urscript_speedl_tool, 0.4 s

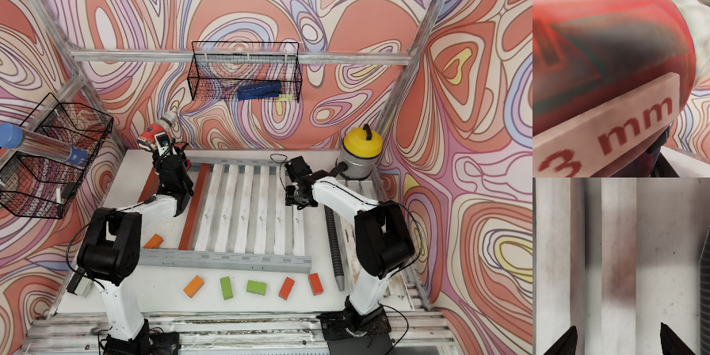R 130 772 531, 2 90 43, 100 0 -5, 63. L -347 620 633, -56 -4 83, 82 6 56, 42. Camera 872, 1 77 63, 100 -1 0

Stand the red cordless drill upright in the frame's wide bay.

speedl(in_tool([0.000, 0.000, 0.000, 0.00, 0.00, 0.00]), a=5) # right
rq_move(85) # right
speedl(in_tool([-0.130, 0.003, 0.007, 0.09, 0.03, -0.04]), a=5) # left
rq_move(255) # left
